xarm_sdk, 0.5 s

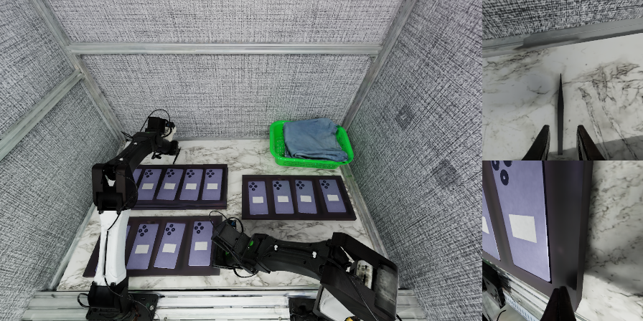R 136 26 47, 5 53 -84, 2 -85 -53, 0. L 624 288 63, 56 -8 -83, -14 -99 0, 29. Camera -47 -58 800, 64 2 -77, 3 -100 0
right.set_servo_cartesian([135.5, 25.8, 46.6, -147.8, -3.1, -0.7])
right.set_gripper_position(0)
left.set_servo_cartesian([624.3, 287.6, 62.7, 179.9, -34.2, -7.9])
left.set_gripper_position(264)

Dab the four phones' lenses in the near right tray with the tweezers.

left.set_servo_cartesian([624.9, 288.8, 64.3, 180.3, -34.7, -7.9])
left.set_gripper_position(258)
